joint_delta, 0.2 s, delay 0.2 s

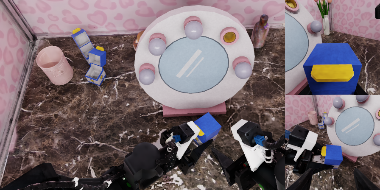R joints 50 46 35 -11 11 3, 225 -87 227, 72 58 -38, 64 -77 1, 72. L joints -51 94 28 58 -1 3, 273 -31 140, 63 -76 -17, -78 -63 -3, 46. Camera 4 1 856, 47 15 -87, 7 -99 -13

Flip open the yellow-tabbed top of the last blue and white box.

R488537508549487485499 L499499502579496484498
